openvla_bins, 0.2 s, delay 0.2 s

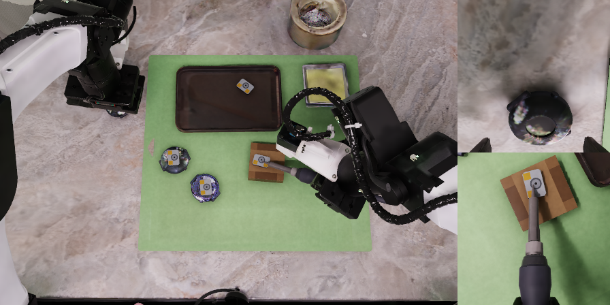R 135 40 813, -34 12 93, 48 -83 28, 18. L -189 -78 905, -1 32 95, 99 14 -4, 67. Camera 859, -1 -32 -95

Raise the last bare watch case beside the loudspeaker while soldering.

128 128 128 128 128 128 0 128 130 133 125 128 129 183
